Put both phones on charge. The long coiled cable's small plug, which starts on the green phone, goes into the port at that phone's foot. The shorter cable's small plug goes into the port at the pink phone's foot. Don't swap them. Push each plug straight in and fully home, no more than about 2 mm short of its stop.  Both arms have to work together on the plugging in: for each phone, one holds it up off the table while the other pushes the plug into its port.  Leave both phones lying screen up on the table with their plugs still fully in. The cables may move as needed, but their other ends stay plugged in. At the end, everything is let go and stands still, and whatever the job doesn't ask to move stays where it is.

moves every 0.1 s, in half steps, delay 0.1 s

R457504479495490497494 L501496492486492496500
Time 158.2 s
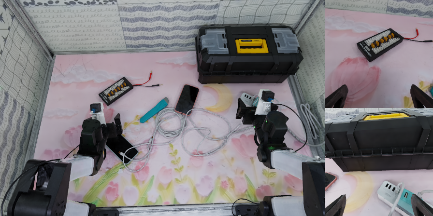C564 R582698357495531595600505504088 L443714349502548588599489503088

R413506460489478493494 L500492484474486490500
R380508441486470489491 L500484482463478486500
R376512433483470485494 L498480481459474484500
R385524431478474482491 L494500471452470485500
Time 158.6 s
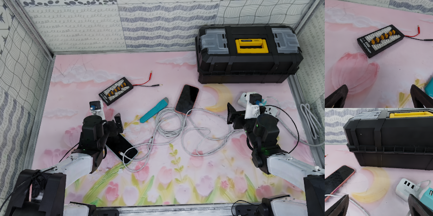C564 R566697352482533593598503518079 L444712348501556583598485509088

R392534431474476480493 L492518458446470485500
R393534432475476479491 L491524451443470484500
R391522439479478481494 L491516454445470486500
R390508445482478484491 L492512455446470485500
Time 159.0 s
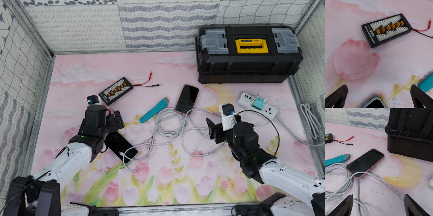C564 R545701340467545583593498538067 L444711345497574567595480525088

R390504448482480484493 L495516453445470486500
R390512448480480482490 L497522448445470486500
R389520443480480482493 L498520447443472484500
R391522442480478482491 L500516449445472483500
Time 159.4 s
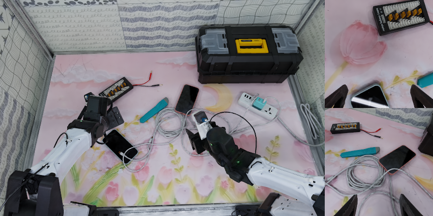C564 R523701330457554572584495554055 L444712342495588548589482542088

R390518440480478482494 L502514449445472483500
R386514443482478484491 L501512448445472483500
R384512443482476484493 L497510446445470483500
R384516440480474482490 L497508446445470483500
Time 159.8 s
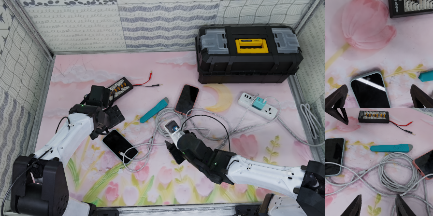C564 R502703320450563559574495568043 L445714338498597526582486556088

R385518439480474482493 L500506446445470483500
R384520437479472484491 L501504445445472483500
R386522436479472484494 L501502445444472481500
R394528455480476482494 L501500450457480486500
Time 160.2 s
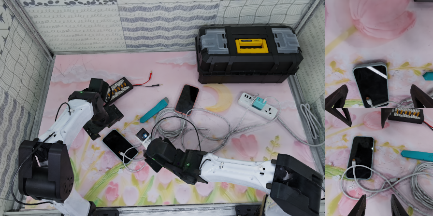C564 R481704311446571546562496578031 L445715335505600504572494569088

R402534472482480484500 L500496459470486491500
R419540496485486484500 L501494463481492495500
R434542510487490484500 L500494474486494499500
R442542521490494485500 L498494481490496500500
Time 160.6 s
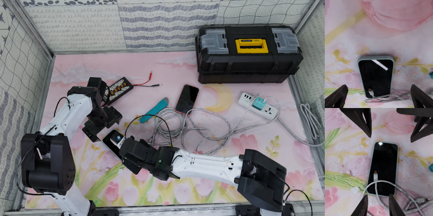C564 R463707309446576536555499584027 L445716331509599493568499573088

R446540529491496486500 L497494484490496500500
R467530519494496489500 L497494487493498501500
R490524510497498490500 L496496493
R506516501497498490500 L498500494
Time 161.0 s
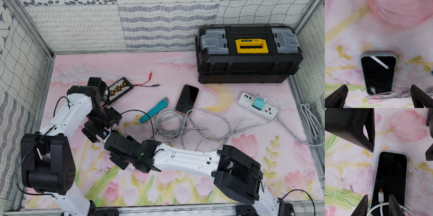C564 R454711313448579533554500584027 L445715330509599490567501574088

R504510499498498494500
R500508500
R500510500
R500510500
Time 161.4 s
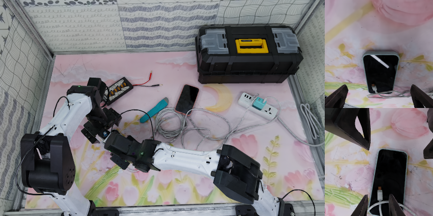C564 R455712312450580532554499584027 L445715329509599489567502574088

R500508500
R500504500
hold
hold
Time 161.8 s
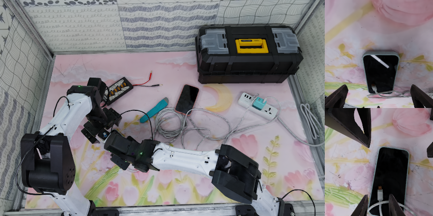C564 R455713312451581531553499585027 L445715329509599489567503574088

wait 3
R500518503
R501534504
R501548504501500502500
R504554502
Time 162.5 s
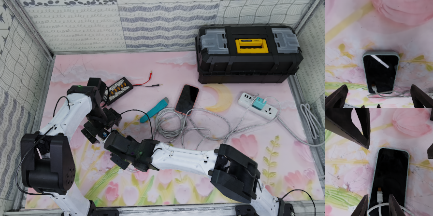C564 R455714313451581532553499585027 L445715329509599489567503574088

R507550499
R507538496
R506526495
R508524494
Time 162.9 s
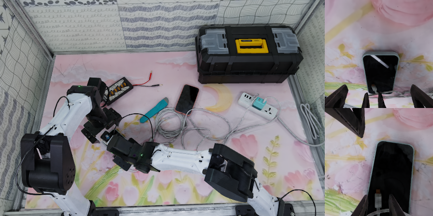C564 R456721313451581532553499585027 L445715329509599489567502574088

R508518494
R509518492
R511518491
R512518490
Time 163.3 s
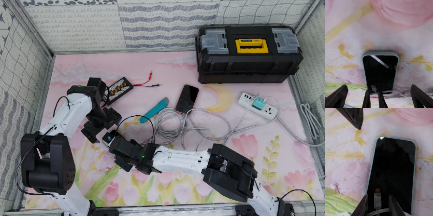C564 R456723313451581532553499585027 L445715329509599489567502574088

R511514491
R509506492
R506502495
R508502494
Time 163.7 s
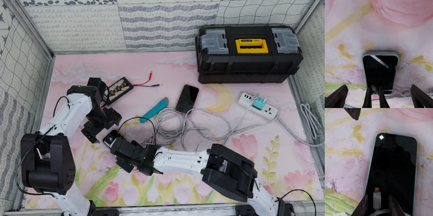C564 R457725312451581532553499585027 L445715329509599489567502574088

R508502494
R508502494
R507502496
R507500496
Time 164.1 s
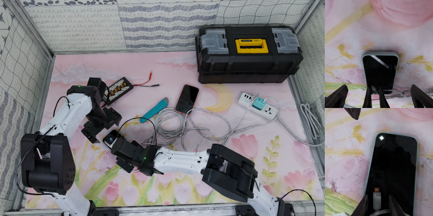C564 R457725312450580532553499585027 L445715329509599489567502574088

R507500496
R507502496
R507502496
R507500496
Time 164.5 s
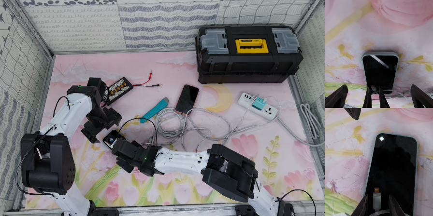C564 R457725312449580532553499585027 L445715329509599489567502574088

R507502496
R506502498
R506502498
R504502499
